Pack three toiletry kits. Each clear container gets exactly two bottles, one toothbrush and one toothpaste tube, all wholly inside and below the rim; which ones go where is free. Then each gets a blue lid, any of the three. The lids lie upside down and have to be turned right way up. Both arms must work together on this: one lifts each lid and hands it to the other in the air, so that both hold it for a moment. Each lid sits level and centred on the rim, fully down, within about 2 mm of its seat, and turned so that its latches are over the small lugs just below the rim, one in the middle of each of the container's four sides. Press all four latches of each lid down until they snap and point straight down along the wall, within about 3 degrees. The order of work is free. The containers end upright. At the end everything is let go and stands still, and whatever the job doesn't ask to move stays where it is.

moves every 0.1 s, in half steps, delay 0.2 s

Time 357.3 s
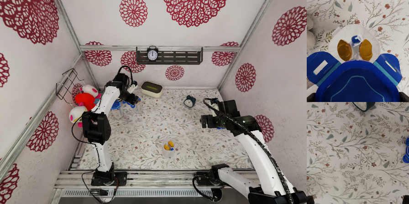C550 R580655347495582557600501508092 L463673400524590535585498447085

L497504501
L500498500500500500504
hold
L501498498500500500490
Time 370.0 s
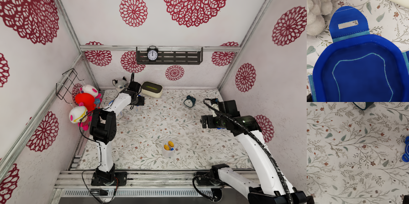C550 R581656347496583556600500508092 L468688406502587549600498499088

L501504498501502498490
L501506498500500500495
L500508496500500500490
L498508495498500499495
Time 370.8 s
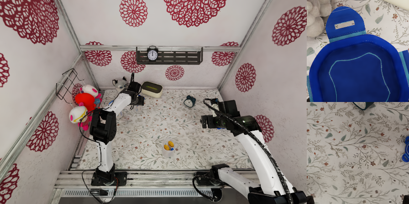C550 R581656347496583556600500508092 L468688407503587550600498499081

L497508492
L497508492
L497508492
L497508492
L497506492
L498506490496502500514
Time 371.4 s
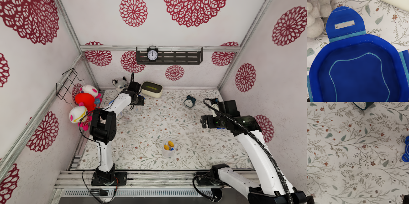C550 R581656347496583556600500508092 L468688407503586550600498499081

L497506492496502500513
L497504492497500501509
L502492501
L501488503501500498500
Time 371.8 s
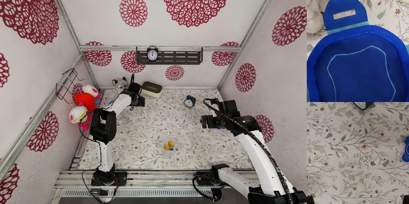C550 R581656347496583556600500508092 L468690405502588548600498499093

L500486500500500500500
L499476497498500499500
L499464497498500499500
L499444502
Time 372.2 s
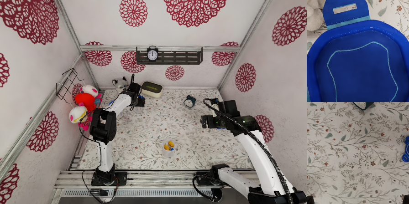C550 R581656347496583556600500508092 L468691404502588547600499499093

L500430504
L498426504503494499500
L496426503503488499500
L493436501503470499500
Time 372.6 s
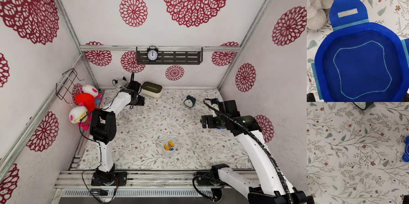C550 R581656347496583556600500508092 L468686404501589545600499499093

L490452498502452501500
L498472499499436502500
L503486504500424504500
L509498509503430504500
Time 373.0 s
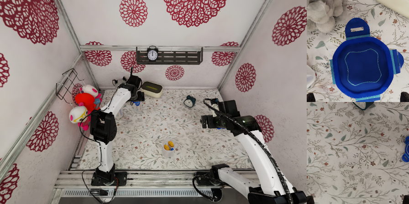C550 R581656347496583556600500508092 L468676404497588547599497512093

L509504509505440504500
L503506508505460503500
L499506511505474503500
L493506506504486502500
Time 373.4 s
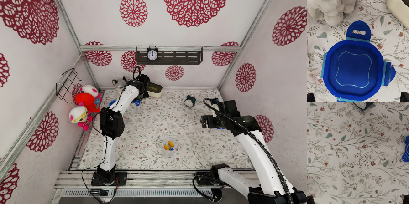C550 R581656347496583556600500508092 L472676407484588544592497539093

L493502506503492504500
L495500506503496504500
L495498506503496504500
L495498506503496504500
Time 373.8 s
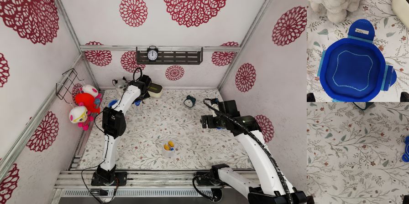C550 R581656347496583556600500508092 L473678407482588543589497545093

L495498506503496504500
L495498506503496504500
L495498506
L497496505
L498494504
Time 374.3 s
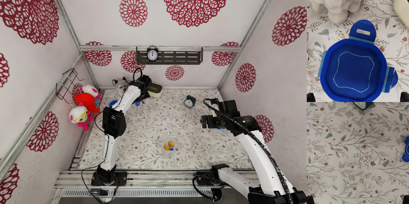C550 R581656347496583556600500508092 L472678407480588543589497546093

L499494502
hold
hold
hold
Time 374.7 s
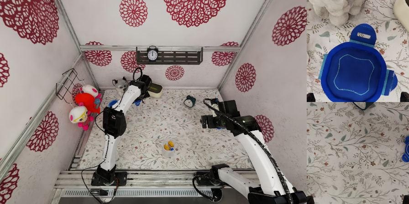C550 R581656347496583556600500508092 L472678408479587544588497547093

hold
L502502501
L503502504502502501500
L503506504
L504512506503502499500
L506520507
L506530507503500499500
L505534504
L503538504
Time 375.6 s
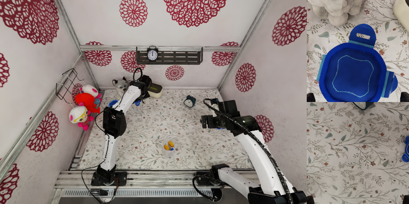C550 R581656347496583556600500508092 L472679408479587544588497547093

L502534501
L501524503
L502512501505500498500
L500502500504500500500
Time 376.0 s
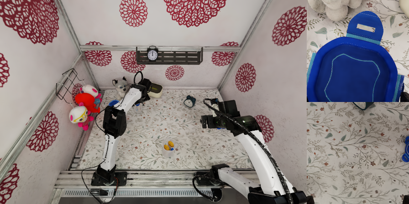C550 R581656347496583556600500508092 L472687408479588543588499547093

L500492500
L501490498
L501492498
L501492498
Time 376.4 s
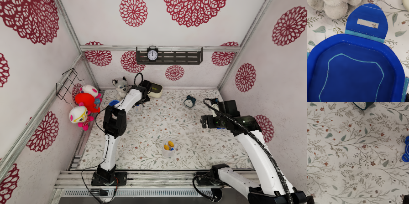C550 R581656347496583556600500508092 L472689408478588543588499547093

L501492498
L501492498
L501490498
L500486500
L499482502
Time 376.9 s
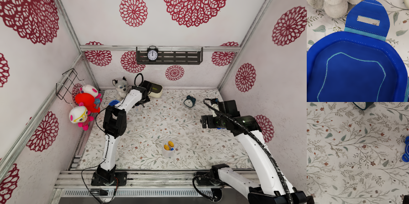C550 R581656347496583556600500508092 L472690407478588542588500547093

L499482502
L499486502
L500494500
hold
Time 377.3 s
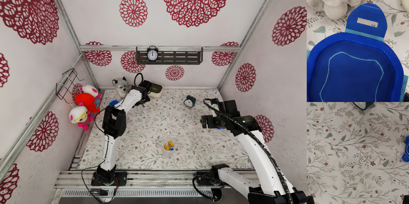C550 R581656347496583556600500508092 L472688407478587544589499547093

hold
L500502500498502499495
L500502500498500499495
L500504500498500499490
L500504500501500498490
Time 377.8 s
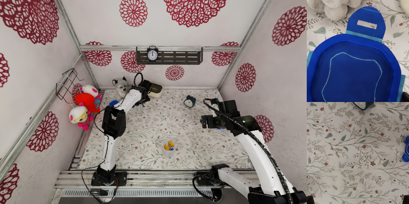C550 R581656347496583556600500508092 L472688407479587544588498547090

L500506500501502498490
L500508500501502498490
L501510498498502499495
L503510499498502499495
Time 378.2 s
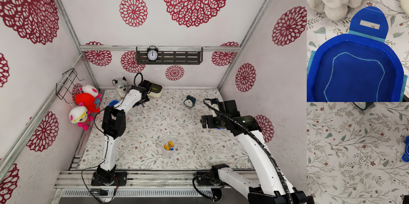C550 R581656347496583556600500508092 L472688407478587545588498547082

L504510497498502499490
L503510499498502499495
L503510499498502499495
L503510499498500499495
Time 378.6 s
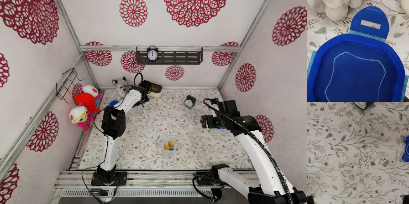C550 R581656347496583556600500508092 L472688407478587545588498547081

L503510499498500499505
L501510498
L501510498
L501510498
L503510499
L501510498
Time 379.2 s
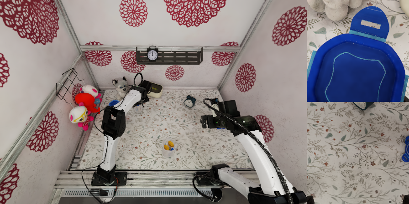C550 R581656347496583556600500508092 L472688407478587545588498547081

L503508499
L501510498
L501508498
L501508498
L501508498498502499514
L503508499496502498513
L501506498498500499509
L499494502
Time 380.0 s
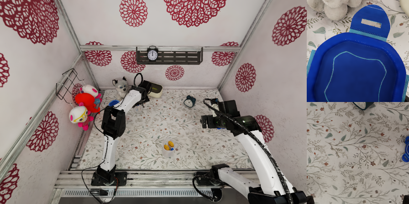C550 R581656347496583556600500508092 L472689407479587544589498546088

L497494501499500502500
L496492500
L495484496496500503500
L496474494496500505500
L496458494496500505500
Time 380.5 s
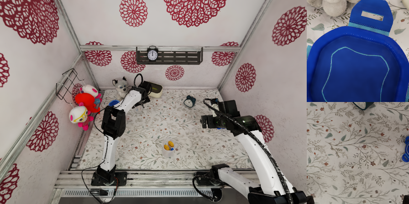C550 R581656347496583556600500508092 L472689406480588544589498546093

L494454493494500504500
L494452495494502504500
L495454496494506504500
L500462500494520504500
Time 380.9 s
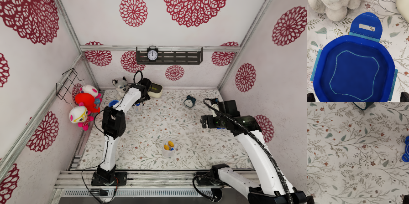C550 R581656347496583556600500508092 L473682407480588544589497546093

L504468506494534504500
L506480511494554504500
L503482517495568502500
L501482516496582503500
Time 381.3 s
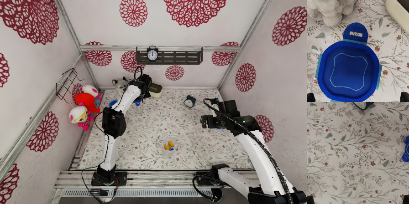C550 R581656347496583556600500508092 L474676408483588545592497540093

L501478512497590501500
L502468505500594500500
L503460504502594496500
L502460505503590495500
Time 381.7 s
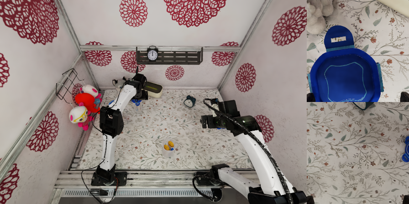C550 R581656347496583556600500508092 L473680409496591541600500508093

L501462507503586495500
L500466513507570494500
L501488516504556497500
L500516509498536499500
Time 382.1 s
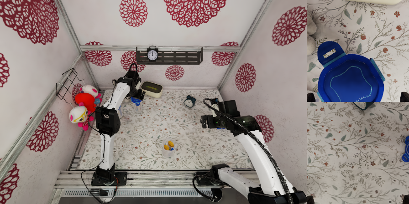C550 R581656347496583556600500508092 L471677411514592537595499468093

L500524509498522499500
L500518500498512499500
L501512498499506497500
L500508500
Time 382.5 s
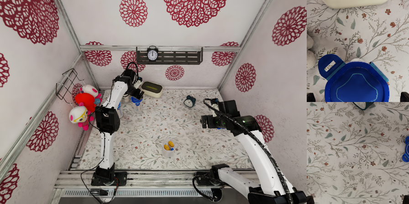C550 R581656347496583556600500508092 L470677414522591535586499449093

hold
L499494506
L499490506
L499490506
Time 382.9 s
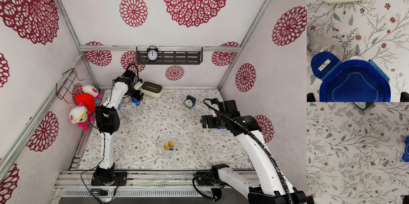C550 R581656347496583556600500508092 L470679413522592532585498448093

L500492504
L501492503
L502494501
L500494500
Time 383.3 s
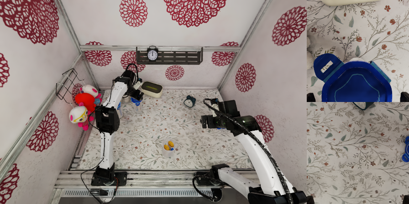C550 R581656347496583556600500508092 L470679414523591533585497448093

L501496498
L500494500
L500494500
L500492500
